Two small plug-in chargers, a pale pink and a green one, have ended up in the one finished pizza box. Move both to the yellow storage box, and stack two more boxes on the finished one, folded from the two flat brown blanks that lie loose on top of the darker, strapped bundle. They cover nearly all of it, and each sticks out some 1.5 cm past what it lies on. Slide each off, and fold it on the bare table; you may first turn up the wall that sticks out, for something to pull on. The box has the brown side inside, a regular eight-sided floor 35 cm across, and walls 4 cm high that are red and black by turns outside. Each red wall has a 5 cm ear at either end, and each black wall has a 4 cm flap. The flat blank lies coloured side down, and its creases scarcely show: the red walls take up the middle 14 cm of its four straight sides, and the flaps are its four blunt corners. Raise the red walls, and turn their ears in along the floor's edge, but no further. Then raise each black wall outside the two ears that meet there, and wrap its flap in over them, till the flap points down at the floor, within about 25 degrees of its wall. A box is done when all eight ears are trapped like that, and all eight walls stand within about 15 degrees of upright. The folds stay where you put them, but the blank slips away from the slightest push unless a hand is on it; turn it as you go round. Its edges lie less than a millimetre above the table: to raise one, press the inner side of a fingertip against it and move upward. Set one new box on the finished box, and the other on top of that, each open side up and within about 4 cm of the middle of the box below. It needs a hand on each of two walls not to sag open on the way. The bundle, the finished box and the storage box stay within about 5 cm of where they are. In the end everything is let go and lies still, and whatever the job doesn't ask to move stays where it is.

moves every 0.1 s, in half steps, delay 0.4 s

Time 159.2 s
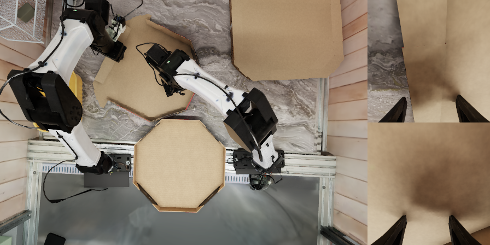C589 R493681291510599504590489542059 L429682324496600507588507454064

R496522500 L517464479483500481500
R496522500 L521450477479500473500
R496522500 L523448475478500469495
R496522500 L523452473478500469495
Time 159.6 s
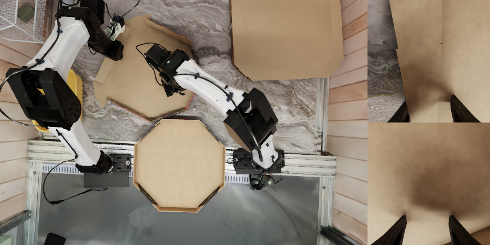C589 R493681291510599504590489542059 L430682324501600504588501453049

R496522500 L517468473485498483489
R496522500 L507480478490498495491
R496522500 L495494484501498512485
R496522500 L487504489507496524489
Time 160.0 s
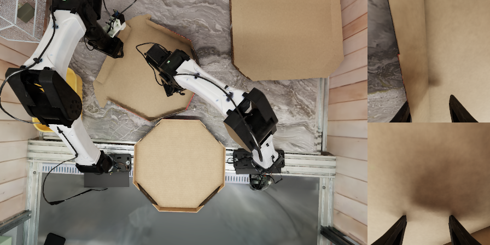C589 R493681291510599504590489542059 L434676323513599497587487452045

R496522500 L486498491507496526493
R496522500 L486482505513496523487
R496522500 L487472511515496519487
R496522500 L487474511515496515492
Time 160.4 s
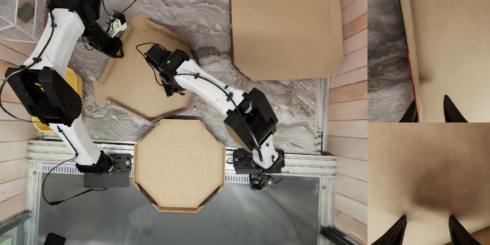C589 R493681291510599504590489542059 L435679320514599494587485453027

R496522500 L489478511513498515500
R496522500 L488476509511498511500
R496522500 L488476509508498510492
R496522500 L487476511508496508492
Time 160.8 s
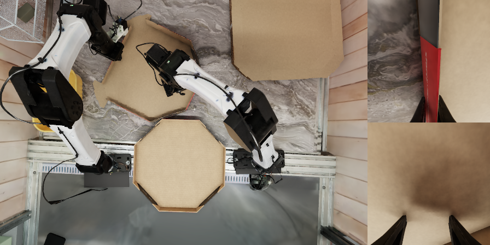C589 R493681291510599504590489542059 L433682320504600497588495453014

R496522500 L488476509506496506490
R496522500 L494476504506496502500
R496522500 L496476504
R496522500 L496476504
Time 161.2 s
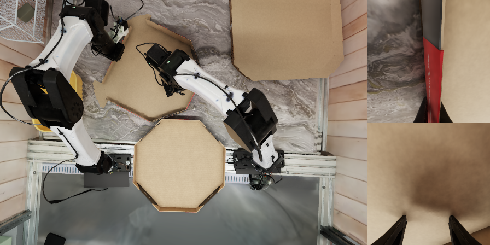C589 R493681291510599504590489542059 L432682321500600499588500452004

R496522500 L496476504
R496522500 L496476504504498502514
R496522500 L496476502504498502513
R496522500 L496476502504498502511
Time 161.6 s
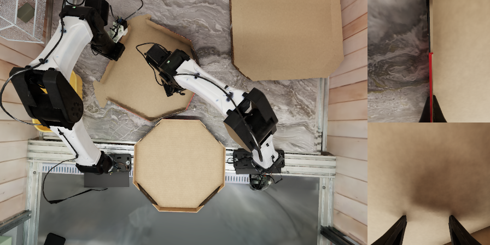C589 R493681291510599504590489542059 L432682321499600500588501452001

R496522500 L496478502
R496522500 L496484502
R496522500 L496494498
R496522500
R496522500
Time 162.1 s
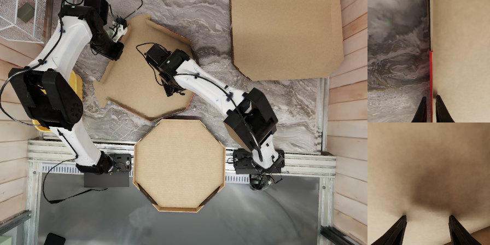C589 R493681291510599504590489542059 L432680322499600502588501453013

R496522500
R496522500
R496522500
R496522500 L498500504
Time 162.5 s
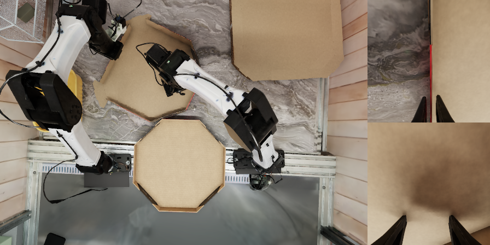C589 R493681291510599503590489542059 L432679321499600501588501453013

R496522500 L498500504
R496522500
R496522500
R496522500 L500504500
R496522500
R496522500
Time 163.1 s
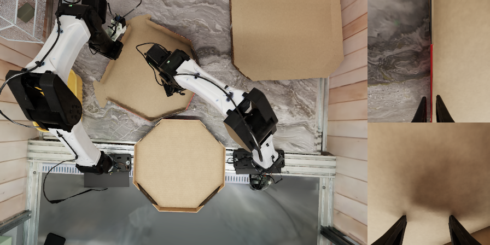C589 R493681291510599503590489542059 L432678321499600502588502453013

R496522500 L500504498
R496522500 L500504498500500500486
R496522500 L500504498500500500486
R496522500 L500504498
R496522500 L498504500
R496522500 L498504500
R496522500 L498504500
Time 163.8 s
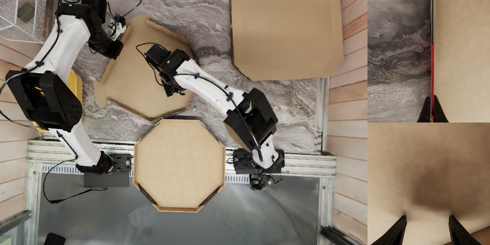C589 R493681291510599504590489542059 L432678321499600502588501453001

R496492500 L498492500
R496462500 L500482502
R496444500 L500474502
R494416502 L504474504500488500499
R496390500 L510478505500478500499
R496386500 L514484505500474498499
R502412494 L524488499500468498499
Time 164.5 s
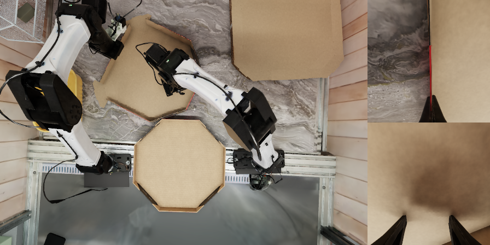C589 R493680291512599502590489542059 L432678321499600502588502453001

R507438490 L534490494500462498499
R507454490 L543488482500456498499
R504456494 L547484470500452498499
R498456498 L546482458500454498499
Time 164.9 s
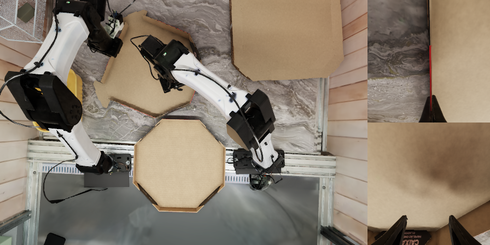C589 R491670293511599503590489542059 L432676322498600502593503463001

R496456500506500504500 L540474458502460498499
R496458500506500506500 L534470468506466496499
R496464500506500506500 L527474477506472496499
R498472498504500504500 L519488487504480496499
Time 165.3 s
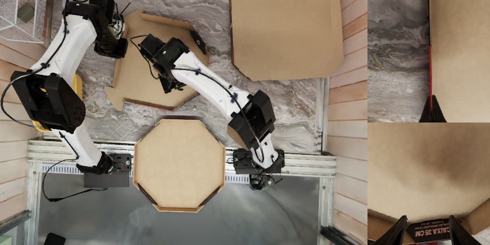C589 R493669292513599501590488543059 L439677318497600499598503483001

R496482500 L514498495504488496499
R498494500 L510504499504494496499
L510506499
L510500499
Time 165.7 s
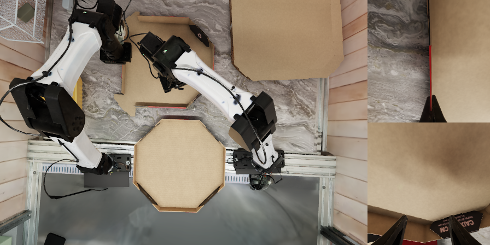C589 R493665292512599502590489542059 L442675313497600500600503497001

L510500501
L510504499
L510504499
L510502499
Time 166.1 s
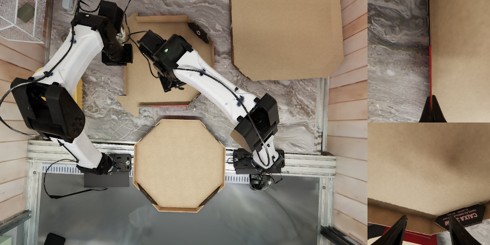C589 R493664292511599503590489542059 L442677313497600500600503500001

L510498499
L510498499
L510498499
L510498499
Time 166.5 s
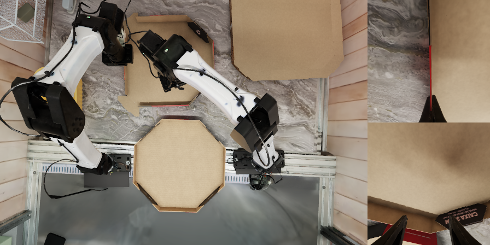C589 R493664292511599503590489542059 L442678313497600501600503500001

L508498498
L508498500
L506498498
L506496498
L504496498
L502496498
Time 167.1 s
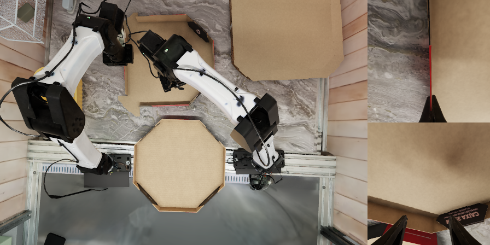C589 R493664292511599503590489542059 L443678313497600501600503500001

hold
hold
hold
hold
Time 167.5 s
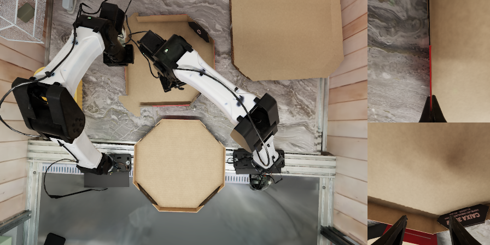C589 R493664292511599503590489542059 L443678313498600501600502500001

hold
hold
hold
L498498500500500502529
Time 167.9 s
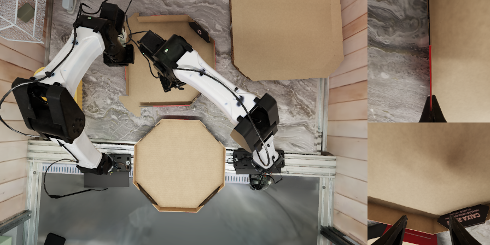C589 R493664292511599503590489542059 L444678313499600501600501500001

L498498500500500502529
L498500500500500502521
hold
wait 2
R513502525 L498470500498490502500
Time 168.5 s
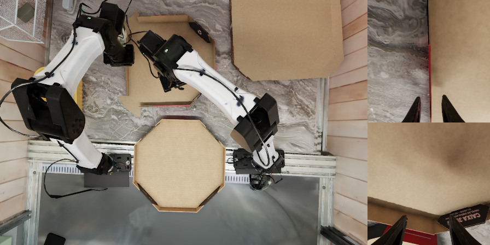C589 R493664292511599503590489542059 L444678313499600502600501500028

R527502553 L498440500498480502500
R529502561 L498428502500476500500
R538506576 L498414502502470500500
R544516576 L496410496500466502500
R537520562496494496500 L496420494498468502500
R539520564494494496500 L486452465496466502471
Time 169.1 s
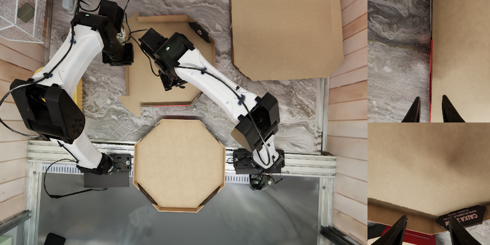C589 R495662297509599505591489541059 L444672314499600501600501505028

R541516566494494496500 L476484431494464502471
R537516562494494496500 L472504421494466502487
R530548537494494494500 L473508433498468502500
R520578507492494494500 L475510451504468500500
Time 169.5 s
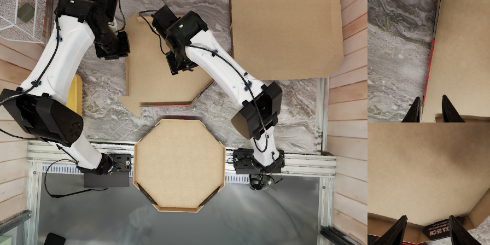C589 R501663308509599505591490540059 L444660314499600504598500519013

R510604493492494494500 L473514451504466500500
R498582500 L478512467504472502500
R489546515504496504500 L476510463504470502500
R487526521506496506500 L472512453504466500500
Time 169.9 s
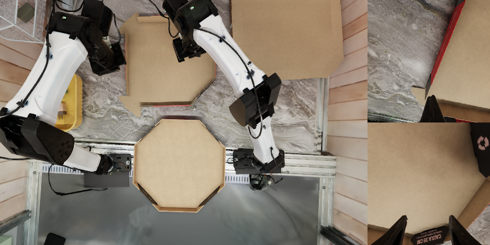C589 R506667316510599504591489540059 L441660299498600499595502532000

R491524512 L469514443502466502500
R496530504 L476530469504464502500
R498530502 L488546499504464502500
R500530500 L491560512502466502500
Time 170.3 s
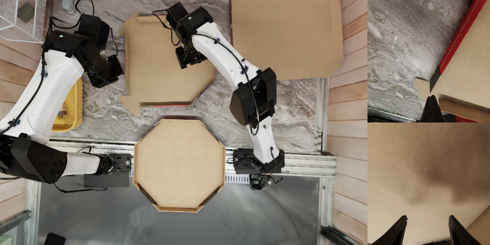C589 R506676316511599503591489541059 L439661290498600499590502543000

R500524502 L491550514502474502500
R500524502 L491548514500476502500
R498522502 L491544512500478502500
R500524500 L491546510498480502500
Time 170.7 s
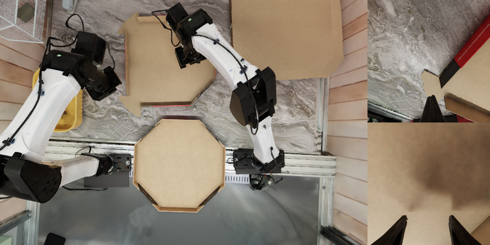C589 R506678316511599504591489541059 L437665284498600500583501556000

R502524498 L490544507496482502500
R502526498 L490542507496482502500
R502524498 L490540507496482502500
R500524500 L490540505496484502500
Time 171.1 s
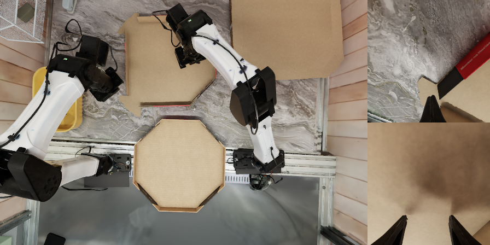C589 R506679317510599504591489541059 L437669285499600502578500563000

R502524498 L490538505496484502500
R502524498 L490532503496488502500
R502524498 L490526503496490502500
R502522498 L490522501494492502500
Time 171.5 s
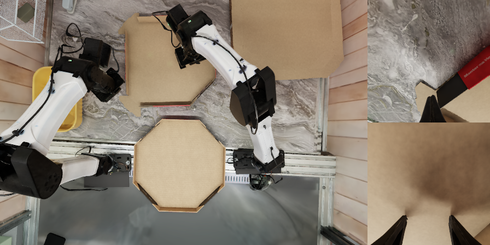C589 R506679316510599504591489541059 L437672286499600502574500567000

R502520498 L490522501494494502500
R502520498 L488522499494494502500
R502520498 L488522499494494502500
R502518496 L490518499494496502500
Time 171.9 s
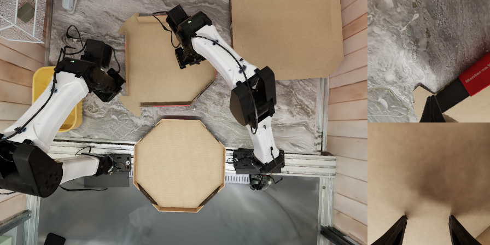C589 R506680316510599504591489541059 L437673286499600503572499569000

R500512498 L494510498
R500512498 L498504500
R500512498
R500512498
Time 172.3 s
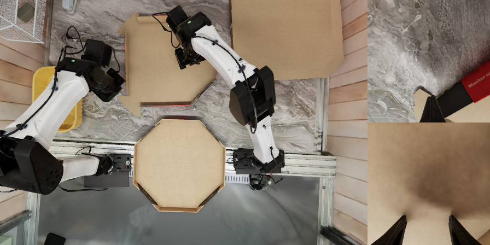C589 R506681316510599504590489542059 L436676286498600500571501571000

R502512498
R502510498
R502510498
R502510498
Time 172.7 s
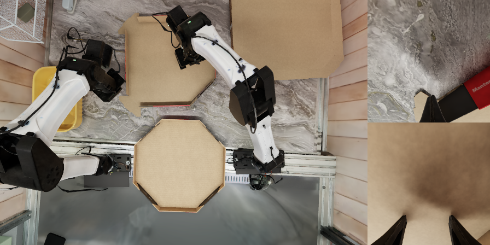C589 R506681316510599504590489542059 L436676286498600500571502571000

R502510498
R502510498
R500510498
R498518496 L528504505
R496526494 L558508507
R498528496 L559508509
R500528496 L571498512
R500528494 L571490512506496498500
R500528494 L565486511506496498500
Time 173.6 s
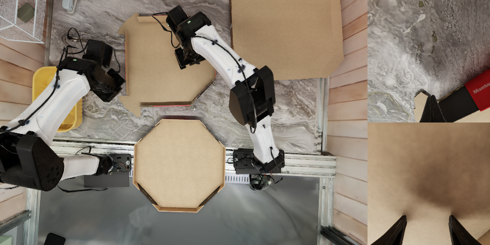C589 R506681316511599504590489542059 L438678286497600498570504571000

R500528494 L554488503
R500528494 L532488500
R500528494 L518490501
R500528494 L514490499
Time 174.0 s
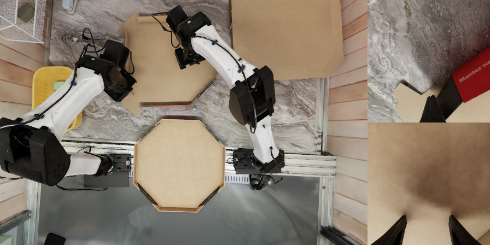C589 R506681316511599504590489542059 L448678286497600499571503570000

R500528494 L512490499
R500528494 L495480478
R500528494 L476470455
R500528494 L459460436
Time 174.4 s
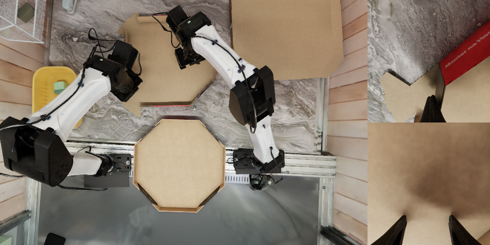C589 R506681316511599504590489542059 L450678286497600499569502572000

R500528494 L467462448
R500528494 L479472443
R500528494 L490490426
R500528494 L493496406
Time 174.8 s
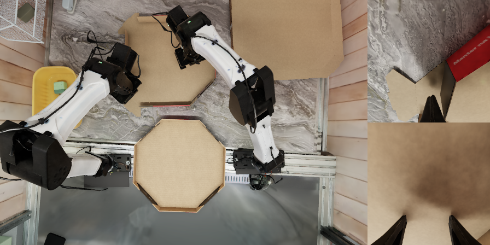C589 R506681316511599504590489542059 L448676281497600499569503572000

R500528494 L522494417
R500528494 L548496429
R500528494 L567504437
R500528494 L548506454
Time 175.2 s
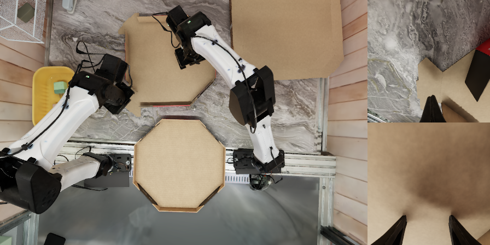C589 R506681316511599504590489542059 L444674271497600499569503572000

R500528494 L555510471502494498500
R500528494 L565514485504492496500
R500528494 L577520484504494498500
R500528494 L557516521502496496500
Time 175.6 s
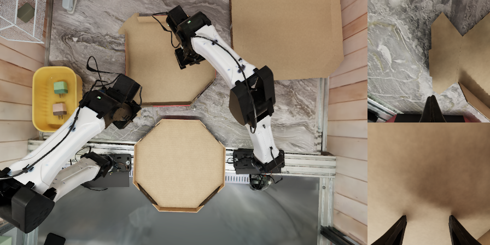C589 R506681316511599504590489542059 L452675260496600498572504569000

R500528494 L533502562504494496500
R500528494 L519492595506494494500
R500528494 L514490573506500494500
R500528494 L507492564504506496500
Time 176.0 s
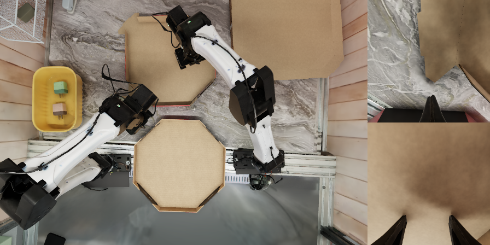C589 R506681316511599504590489542059 L460679257495600497572506569000

R500526494 L503494560502508496500
R500528494 L501488558502506498500
R500528494 L500484544502506498500
R500528494 L501482520500508498500
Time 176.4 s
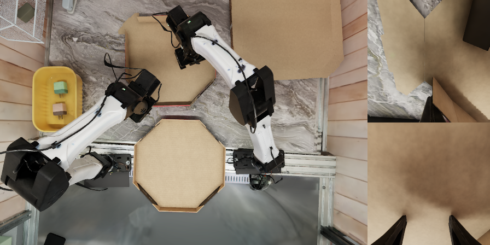C589 R506681316511599504590489542059 L462679269496600499568503573000

R500528494 L500484506500508498500
R500528494 L498488500498506500500
R500528494 L500492498
R500528494 L477482483500504498500
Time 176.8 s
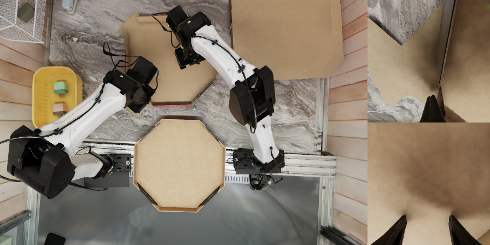C589 R506681316511599504590489542059 L462678277497600501568501573000

R500528494 L454472470504504496500
R500528494 L440464457506504494500
R500528494 L440474467508506492540
R500528494 L451490482506506492540
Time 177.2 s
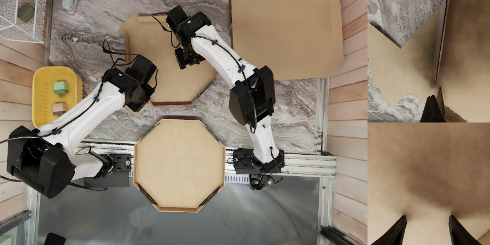C589 R506681316511599504590489542059 L461678278497600500569502572000

R500528494 L467506490502508494531
R500526494 L490516497502508494538
R500528494 L508518504504510494535
R500528494 L512516507504508492518
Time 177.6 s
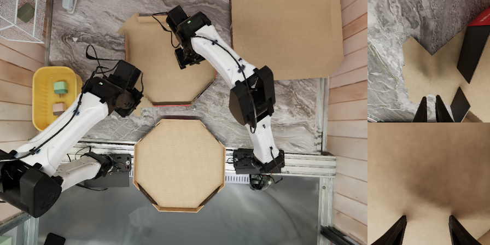C589 R506681316511599504590489542059 L450675273499600503567499574038

R500528494 L512516505504506494500
R500528494 L510518501502504494500
R500528494 L508520500500504494500
R500528494 L510520499500504494500
